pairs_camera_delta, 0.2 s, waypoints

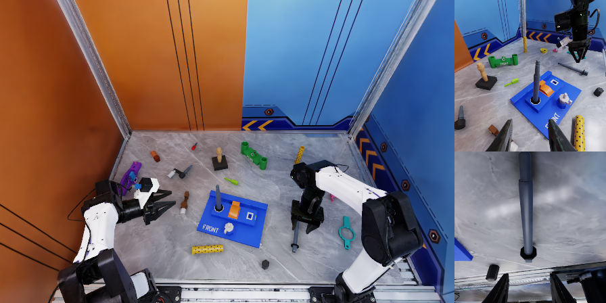R 256 266 817, -9 86 50, 96 22 -20, 40. L -186 151 755, 86 -18 48, 46 67 -59, 40. Camera 872, -1 -66 -75

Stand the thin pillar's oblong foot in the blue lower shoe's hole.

R: position x=-6 y=+19 z=+22 rotation rx=+3.3 ry=+0.2 rz=+0.9 | L: position x=+0 y=+0 z=+0 rotation rx=-0.1 ry=+0.1 rz=+0.0 grip=+1
